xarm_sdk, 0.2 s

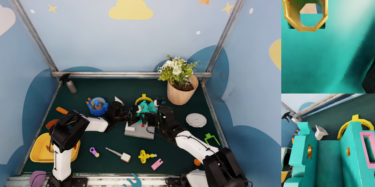R 335 -108 146, 68 55 -49, 27 -80 -53, 94. L 363 -73 100, 27 -92 -28, -96 -24 -15, 36. Camera -117 -63 898, 63 0 -77, 0 -100 0
right.set_servo_cartesian([334.6, -107.8, 145.5, -132.9, -44.1, -18.0])
right.set_gripper_position(819)
left.set_servo_cartesian([363.2, -72.6, 99.7, -152.1, -71.7, -102.5])
left.set_gripper_position(313)

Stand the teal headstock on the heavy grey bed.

right.set_servo_cartesian([334.3, -107.8, 145.3, -132.9, -44.1, -18.0])
right.set_gripper_position(467)
left.set_servo_cartesian([362.8, -73.0, 100.4, -151.3, -71.7, -103.2])
left.set_gripper_position(0)
